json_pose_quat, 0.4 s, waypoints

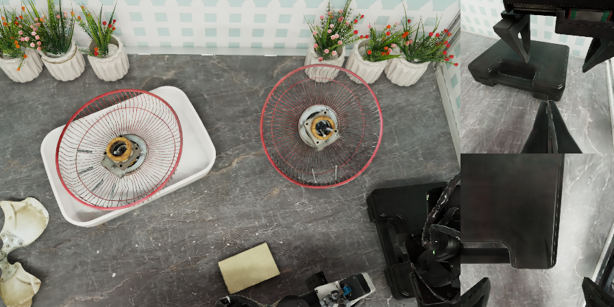R 188 -354 102, -1 -13 -99, -99 -11 2, 92. L 170 -254 112, 32 -94 -13, -95 -33 0, 0. Camera 72 1 867, 43 -3 -90, -2 -100 2
{"right": {"position": [0.188, -0.354, 0.102], "rotation": [0.050, 0.743, -0.666, 0.041], "gripper": 0.092}, "left": {"position": [0.170, -0.254, 0.112], "rotation": [0.385, 0.612, -0.434, 0.538], "gripper": 0.000}}

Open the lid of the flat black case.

{"right": {"position": [0.189, -0.354, 0.055], "rotation": [0.045, 0.736, -0.674, 0.051]}}
